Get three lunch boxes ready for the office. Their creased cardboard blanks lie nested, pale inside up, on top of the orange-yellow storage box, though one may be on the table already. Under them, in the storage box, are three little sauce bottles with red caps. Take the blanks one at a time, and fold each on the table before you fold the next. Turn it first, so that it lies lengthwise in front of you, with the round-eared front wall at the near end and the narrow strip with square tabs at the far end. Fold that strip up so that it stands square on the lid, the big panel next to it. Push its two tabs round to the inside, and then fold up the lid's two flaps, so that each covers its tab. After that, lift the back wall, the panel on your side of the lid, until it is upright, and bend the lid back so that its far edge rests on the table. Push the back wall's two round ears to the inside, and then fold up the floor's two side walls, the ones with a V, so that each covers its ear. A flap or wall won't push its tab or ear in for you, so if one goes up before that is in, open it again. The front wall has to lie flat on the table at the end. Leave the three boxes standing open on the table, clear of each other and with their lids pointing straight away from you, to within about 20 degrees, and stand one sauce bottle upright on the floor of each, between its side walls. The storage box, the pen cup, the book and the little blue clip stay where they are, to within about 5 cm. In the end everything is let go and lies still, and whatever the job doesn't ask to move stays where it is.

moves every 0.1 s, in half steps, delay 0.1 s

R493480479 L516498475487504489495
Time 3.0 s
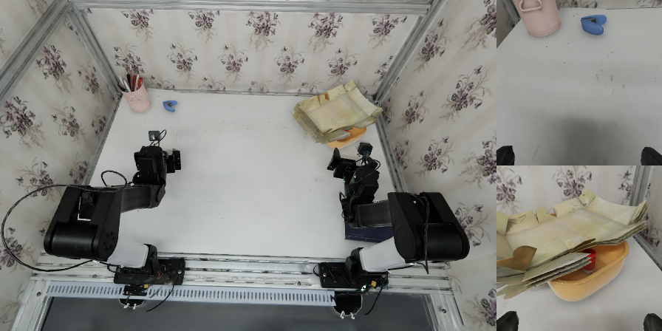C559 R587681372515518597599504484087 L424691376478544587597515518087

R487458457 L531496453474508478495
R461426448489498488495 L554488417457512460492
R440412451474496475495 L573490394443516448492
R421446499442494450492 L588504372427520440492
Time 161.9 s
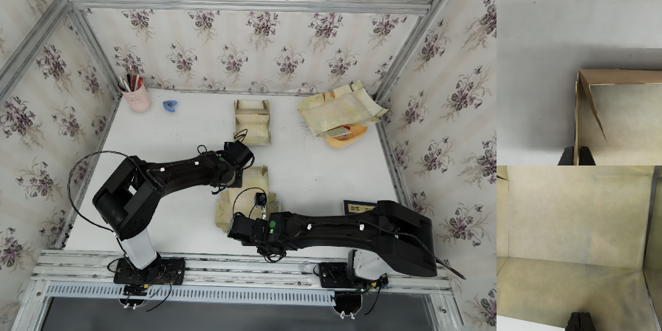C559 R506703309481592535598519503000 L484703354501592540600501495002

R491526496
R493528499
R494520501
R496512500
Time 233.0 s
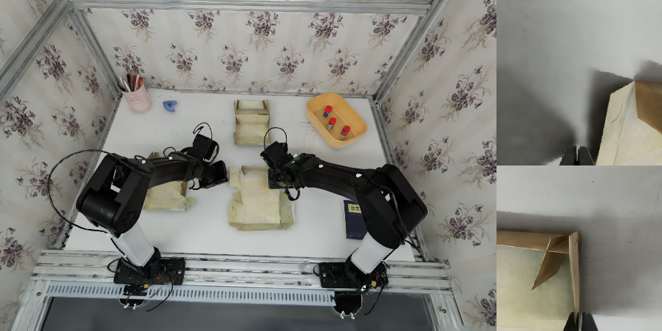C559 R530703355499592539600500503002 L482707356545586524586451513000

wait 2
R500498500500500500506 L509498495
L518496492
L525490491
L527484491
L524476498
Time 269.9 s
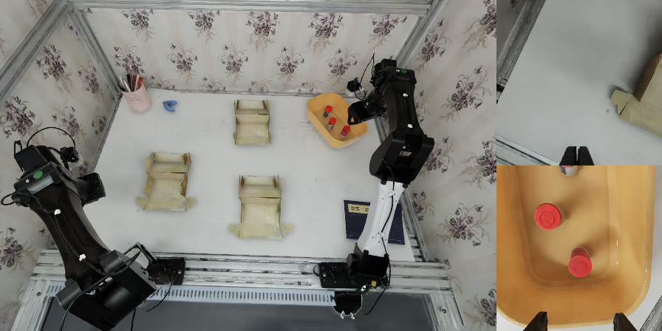C559 R599683406493597523593498537045 L395668325482591537591501541000

R493520504
R495516503
R496510500
R499504498
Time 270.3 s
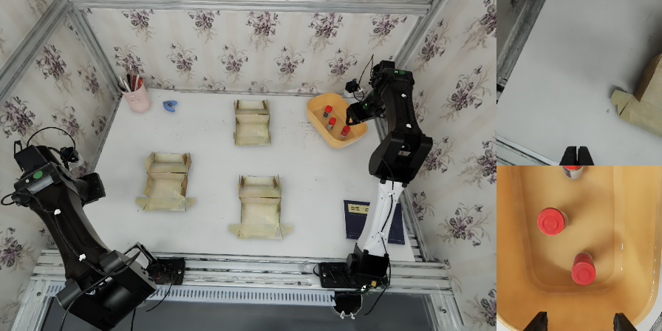C559 R598685407490597523592500539045 L395668325482591537591501541000

hold
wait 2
R500518504
R499536510
R500564516
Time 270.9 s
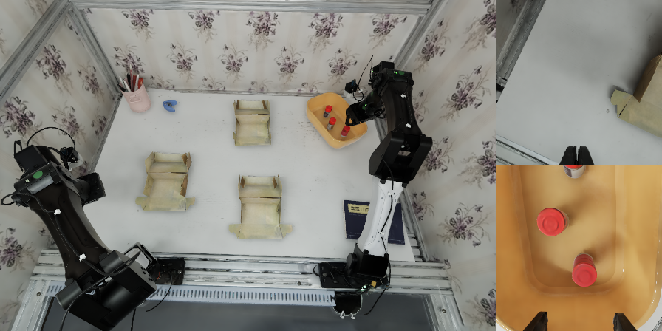C559 R598687407490597522592501539045 L395668325482591537591501541000

R498582522
R499576523
R498560524505502497500
R498532524508502498500
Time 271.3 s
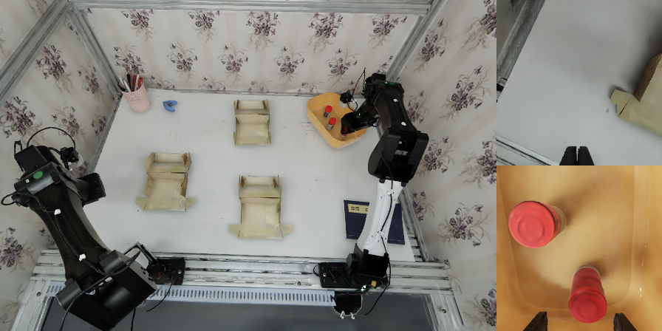C559 R597700407489598518592503539045 L395668325483591537591501541000

R498516522510502497500
R500506516508502498495
R501502511503502498495
R500494509503502498492
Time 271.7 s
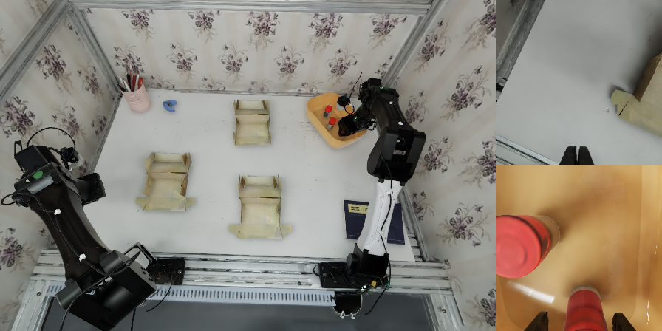C559 R597704409490597520592501539043 L395668325483591537591501541000

R500492509503502498492
R500492509503502498492
R500492509503502498492
R501492506503502498492
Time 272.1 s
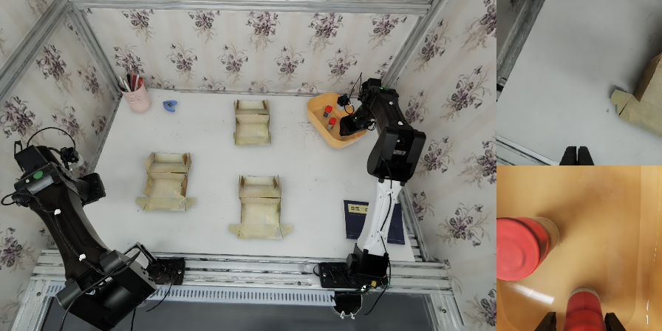C559 R597704409490597521592501539031 L395668325483591537591501541000

R501492506502502499492
R503492505502502499492
R502494503502500499492
R501500497499500498495
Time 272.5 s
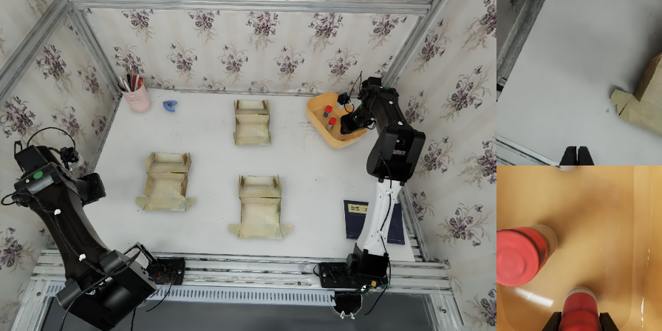C559 R597703411490597523592500539025 L395668325483591537591501541000

R501502495497500499495
R501472486497500499506
R501442474
R502394460
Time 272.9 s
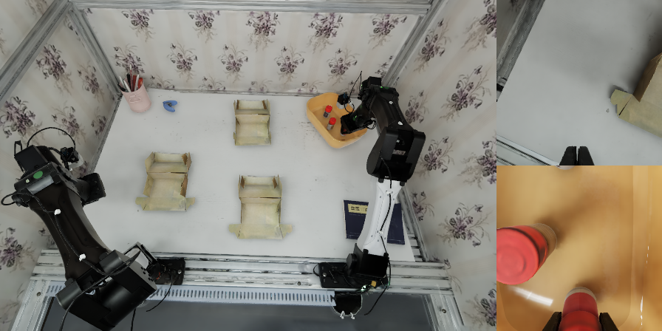C559 R597703410491597521592500539025 L395668325483591537591501541000

R504346450
R504320447506500499500
R506316446509500500500
R498356439
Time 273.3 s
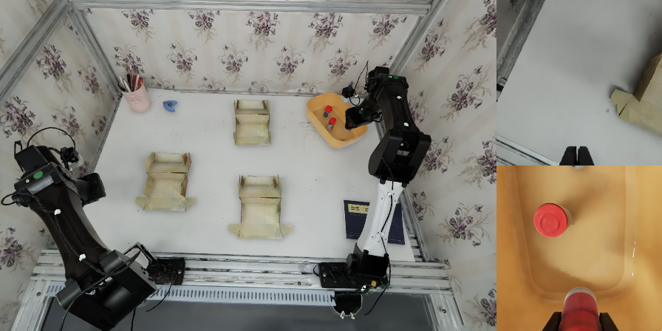C559 R597687406491597522592500539025 L395668325483591537591501541000

R491398432
R459442413494502501500
R433460402
R402468392501504502500
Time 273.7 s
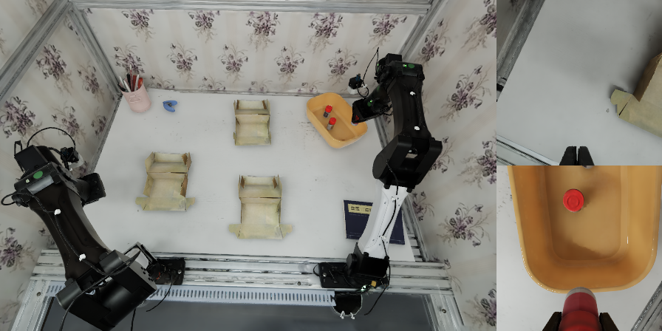C559 R594675396491598519592501538025 L395668324483591537591501541000

R390460408513506499500
R389464414518510499500
R394472415516514500500
R394478415514516501500
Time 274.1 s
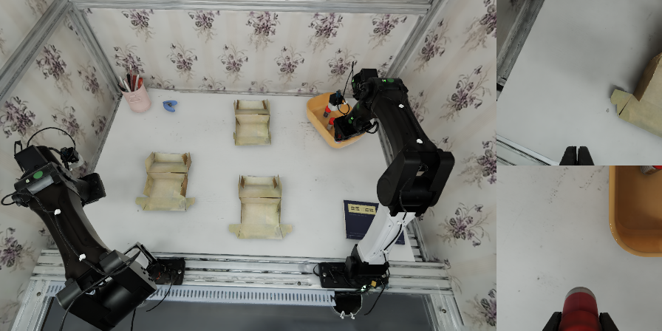C559 R572672375491598517592501540025 L395668324483591537591501541000

R396482414513516502500
R396484410511516503500
R396486407511518503500
R398486406509520504500
